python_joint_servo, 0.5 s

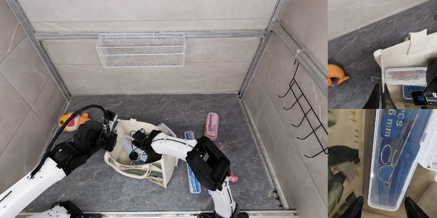R joints 52 114 81 -58 -5 -21, 212 -11 39, -8 4 -100, 95 -30 -9, 62. L joints -33 60 52 -30 -13 0, 295 153 235, 76 -24 -60, -39 -91 -13, 3. Camera -130 -61 886, 65 0 -76, 0 -100 -1
right.servo_j([0.903, 1.992, 1.407, -1.012, -0.083, -0.363])
right.gripper.move(0.062)
left.servo_j([-0.574, 1.039, 0.912, -0.530, -0.225, -0.004])
left.gripper.move(0.003)

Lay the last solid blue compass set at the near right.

right.servo_j([0.907, 2.010, 1.376, -0.960, -0.071, -0.357])
left.servo_j([-0.574, 1.039, 0.912, -0.530, -0.224, -0.003])
left.gripper.move(0.000)
